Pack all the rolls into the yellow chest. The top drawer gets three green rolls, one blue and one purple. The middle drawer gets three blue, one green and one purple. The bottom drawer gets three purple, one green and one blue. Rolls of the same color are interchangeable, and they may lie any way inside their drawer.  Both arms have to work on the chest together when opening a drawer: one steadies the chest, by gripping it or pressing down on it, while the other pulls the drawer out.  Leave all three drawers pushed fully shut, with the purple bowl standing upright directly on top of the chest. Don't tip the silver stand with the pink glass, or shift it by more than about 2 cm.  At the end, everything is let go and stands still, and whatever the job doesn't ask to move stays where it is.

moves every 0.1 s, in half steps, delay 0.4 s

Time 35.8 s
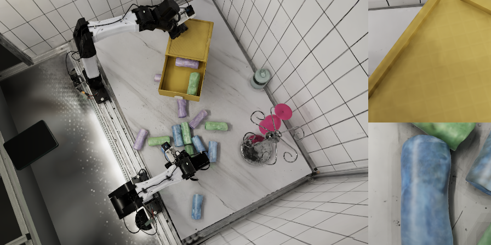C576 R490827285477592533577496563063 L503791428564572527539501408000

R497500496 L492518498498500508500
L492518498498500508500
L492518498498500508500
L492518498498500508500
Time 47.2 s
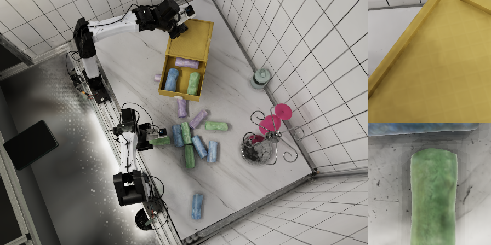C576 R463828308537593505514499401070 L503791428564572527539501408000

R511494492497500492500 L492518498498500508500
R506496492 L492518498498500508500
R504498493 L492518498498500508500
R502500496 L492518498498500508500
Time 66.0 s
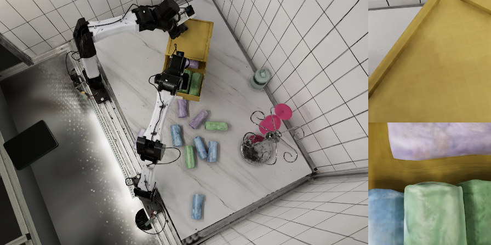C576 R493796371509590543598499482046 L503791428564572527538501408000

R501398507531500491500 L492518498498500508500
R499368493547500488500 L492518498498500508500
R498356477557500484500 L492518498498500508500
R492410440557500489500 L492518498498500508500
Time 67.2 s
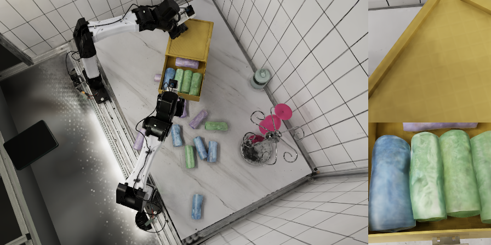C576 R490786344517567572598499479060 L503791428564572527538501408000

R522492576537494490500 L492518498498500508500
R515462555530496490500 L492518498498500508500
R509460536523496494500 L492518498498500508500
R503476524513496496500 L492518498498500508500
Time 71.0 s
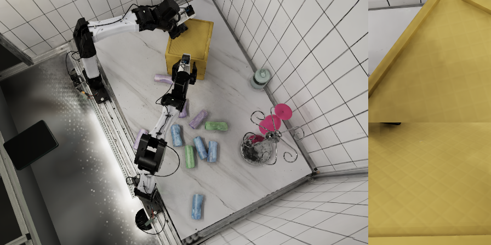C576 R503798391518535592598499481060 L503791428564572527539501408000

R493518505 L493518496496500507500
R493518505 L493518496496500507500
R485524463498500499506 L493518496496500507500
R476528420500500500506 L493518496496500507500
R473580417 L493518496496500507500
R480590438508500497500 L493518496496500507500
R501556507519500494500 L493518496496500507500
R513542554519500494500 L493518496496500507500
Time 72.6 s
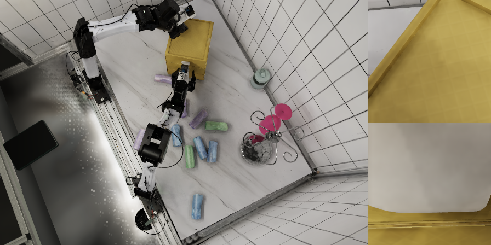C576 R502820391519534592598499480065 L503791428564572527539501408000

R497494501 L493518496496500507500
R497494501 L493518496496500507500
R498494499 L493518496496500507500
R498494499 L493518496496500507500
R498494499 L494518495496500507500
R498494499 L494518495496500507500
R498494499 L493518496496500507500
R499494502503500499460 L493518496496500507500
R498494504503500499460 L493518496496500507500
R504494502503502499467 L493518496496500507500
R506494501503500499479 L493518496496500507500
R503494481503500499479 L494518495496500507500
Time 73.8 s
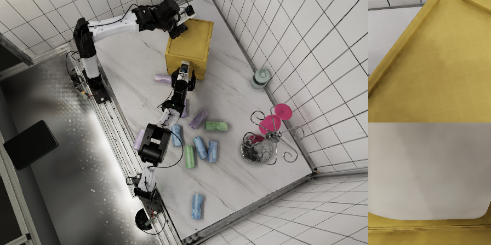C576 R502820392518534592598499481056 L503791428564572527539501408000

R499494462503500499479 L494518495496500507500
R492496419 L493518496496500507500
R485496384 L493518496496500507500
R481496367 L493518496496500507500
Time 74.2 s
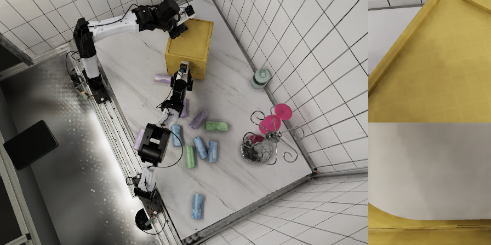C576 R501820392518534592598499481036 L503791428564572527539501408000

R482494365 L493518496496500507500
R482494367 L494518495496500507500
R480494368 L494518495496500507500
R486492392 L493518496497500505500
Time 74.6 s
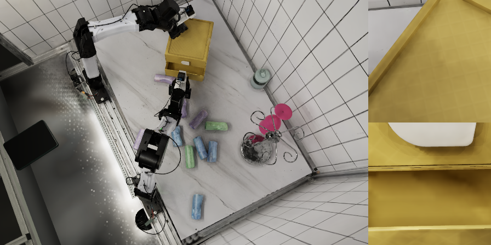C576 R499820380519533592598499480036 L503791428564572527539501408000

R491492417 L493518496497500505500
R499492454 L494518495496500507500
R503492477 L494518495496500507500
R505490489 L493518496498500508500
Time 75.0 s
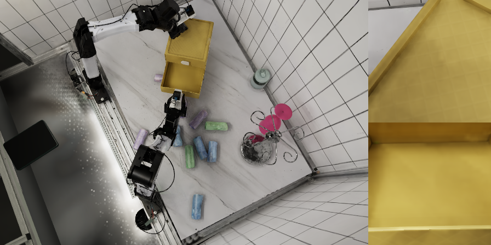C576 R494820358520534592598499480036 L503791428564572527539501408000

R505490491 L493518496496500507500
R505490491 L493518496496500507500
R505490491 L494518495498500508500
R504492493 L493518496498500508500
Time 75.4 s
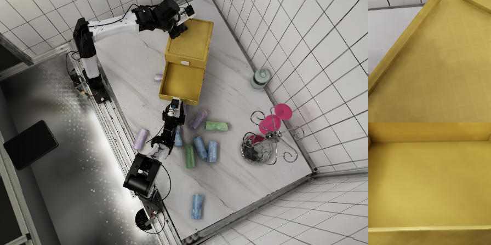C576 R493820351519534592598499480036 L503791428564572527539501408000

R503492495 L493518496498500508500
R503492499 L493518496498500508500
R502490501 L493518496498498508500
R501492503 L492518498498498508500
R499492502 L492518498498498508500
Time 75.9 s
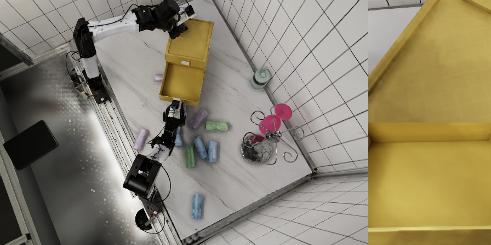C576 R493820350519534592598499480036 L503791428564572527538501408000

R499492502 L492518498498498508500
R499492502 L492518498498498508500
R501492503 L492518498498498508500
R499492502 L492518498498498508500
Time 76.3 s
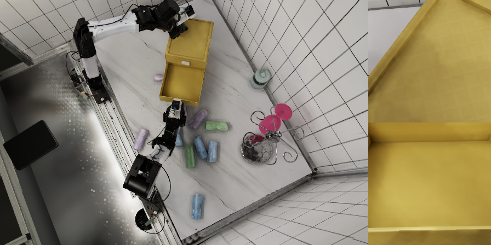C576 R493820350518534592598499481036 L503791428564572527538500408000

R499492502 L492518498498498508500
R499492502 L492518498498498508500
R501492503502500501521 L492518498498498508500
R501492503502500501521 L492518498498498508500
R500494504503500499517 L492518498498498508500
R500518500495500502500 L492518498498498508500
R501536498487500503500 L492518498498498508500
R499536497487500504500 L492518498498498508500
R494524468487502503500 L492518498498498508500
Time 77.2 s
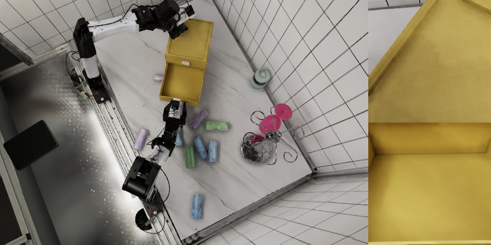C576 R493815350519529594598499481055 L503791428564572527538500408000

R489510438489502503500 L492518498498498508500
R488508404468496497500 L492518498498498508500
R489506389446490492500 L492518498498498508500
R489522385425482489500 L492518498498498508500
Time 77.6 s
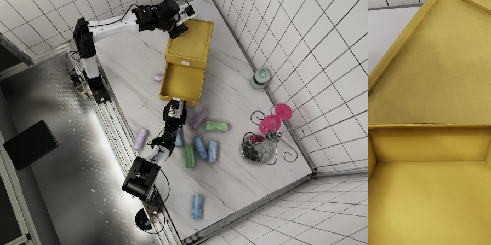C576 R494815350518529594598499481055 L503791428564572527538500408000

R483550379406476490500 L492518498498498508500
R475576359395466503513 L492518498498498508500
R468586338390456513513 L492518498498498508500
R464598338394450522507 L492518498498498508500
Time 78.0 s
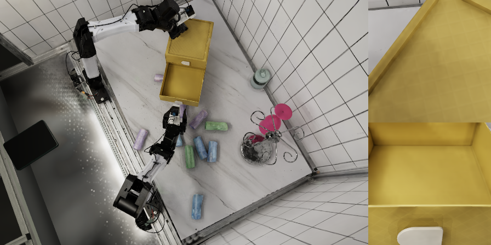C576 R494810339520538590598494481055 L503791428564572527538500408000

R455604351402444529500 L492518498498498508500
R445602396427454528500 L492518498498498508500
R447582432453466521500 L492518498498498508500
R457542462478478513500 L492518498498498508500
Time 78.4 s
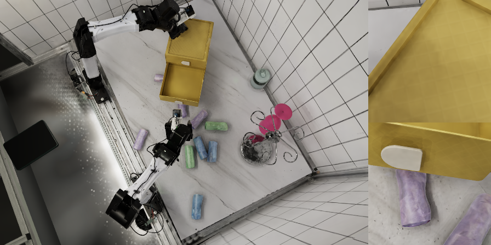C576 R498812323515570570599484495068 L503791428564572527538500408000

R469522477489486508500 L492518498499498506500
R472518479491490509500 L492518498498498508500
R474518480491492509500 L492518498498498508500
R474518480491494509500 L492518498498498508500
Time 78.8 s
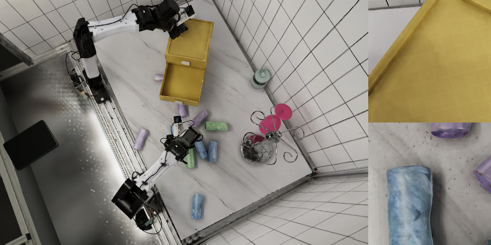C576 R496824311497590544599495515068 L503791428564572527538500408000

R473518482491494509500 L492518498498498508500
R477516484491496509500 L492518498498498508500
R482514486494496508500 L492518498498498508500
R488508494497498505500 L492518498498498508500
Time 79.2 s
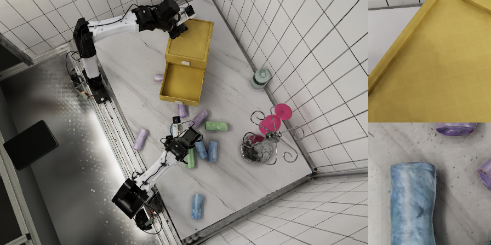C576 R495824310497590543598495518068 L503791428564572527538500408000

R493504496 L492518498498498508500
L492518498498498508500
L492518498498498508500
L492518498498498508500
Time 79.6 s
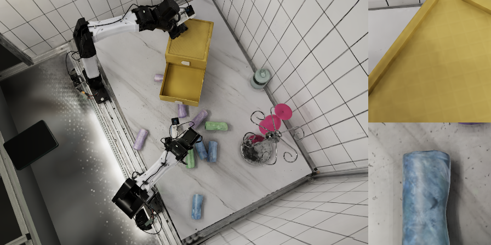C576 R493826308493591540598499519068 L503791428564572527538500408000

L492518498498498508500
L492518498498498508500
L492518498498498508500
L492518498498498508500
L492518498498498508500
L492518498498498508500
L492518498498498508500
R500526513 L492518498498498508500
R496554525 L492518498498498508500
R493572530 L492518498498498508500
R498580535 L492518498498498508500
R506576541503506495500 L492518498498498508500
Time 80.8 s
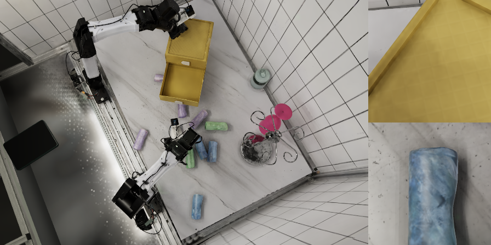C576 R492827308492591540598500520068 L503791428564572527538500408000

R513550536505506494500 L492518498498498508500
R514540530505506491500 L492518498498498508500
R519532525505506491500 L492518498498498508500
R513532518502506492460 L492518498498498508500
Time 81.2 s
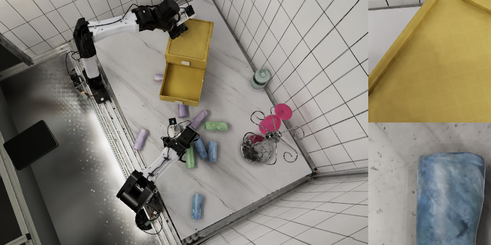C576 R489840312488592538597503522068 L503791428564572527538500408000

R512532508500506496460 L492518498498498508500
R512520504500506496465 L492518498498498508500
R511516501497504496481 L492518498498498508500
R508482497497504496482 L492518498498498508500
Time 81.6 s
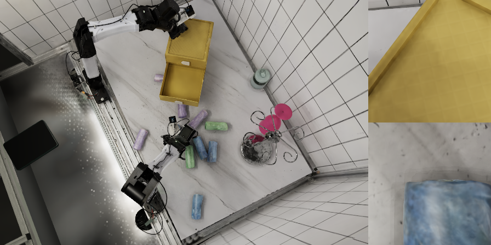C576 R489845315490591540598501522059 L503791428564572527538500408000

R508448497496504498482 L492518498498498508500
R508414497496504498490 L492518498498498508500
R510386503498504495490 L492518498498498508500
R509412500500504496490 L492518498498498508500
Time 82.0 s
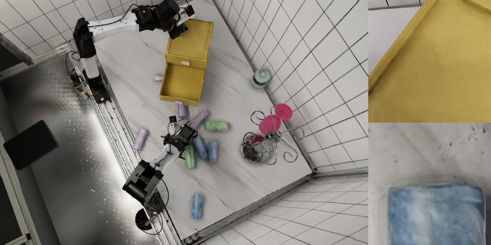C576 R489846316491591541598501521033 L503791428564572527538500408000

R503456490495504497490 L492518498498498508500
R497492485490504502490 L492518498498498508500
R499500488493504501490 L492518498498498508500
R506496496496504498490 L492518498498498508500
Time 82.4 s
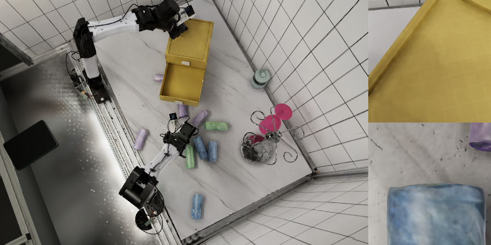C576 R491834318492590543598499521033 L503791428564572527538500408000

R507494499 L492518498498498508500
R508494502 L492518498498498508500
R507492504 L492518498498498508500
R506492505 L492518498498498508500
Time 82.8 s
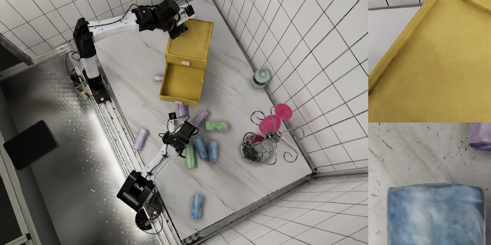C576 R490832316490591540598501521033 L503791428564572527538500408000

R504494505 L492518498498498508500
L492518498498498508500
L492518498498498508500
L492518498498498508500
